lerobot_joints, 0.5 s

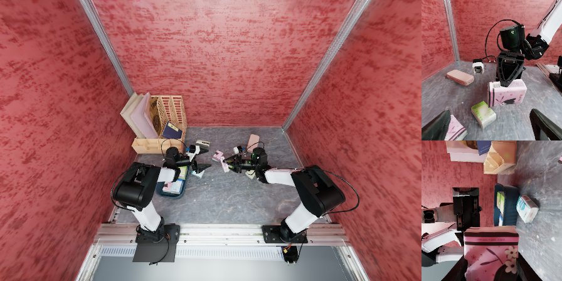R joints 21 100 39 43 -59 72, 314 -31 149, 16 97 -19, 2 -19 -98, 44. L joints -12 103 37 65 68 0, 327 70 185, 16 -99 -1, -99 -16 2, 88. Camera -50 58 797, 63 -1 -77, 0 -100 1
{"right_j1.pos": 21.2, "right_j2.pos": 100.2, "right_j3.pos": 39.3, "right_j4.pos": 42.7, "right_j5.pos": -58.6, "right_j6.pos": 71.9, "right_grip.pos": 49, "left_j1.pos": -12.1, "left_j2.pos": 102.6, "left_j3.pos": 37.1, "left_j4.pos": 65.1, "left_j5.pos": 67.8, "left_j6.pos": -0.5, "left_grip.pos": 98}

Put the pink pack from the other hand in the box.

{"right_j1.pos": 25.0, "right_j2.pos": 104.6, "right_j3.pos": 40.4, "right_j4.pos": 63.0, "right_j5.pos": -50.6, "right_j6.pos": 90.1, "right_grip.pos": 45, "left_j1.pos": -12.1, "left_j2.pos": 103.1, "left_j3.pos": 37.0, "left_j4.pos": 66.5, "left_j5.pos": 67.0, "left_j6.pos": -0.7, "left_grip.pos": 100}
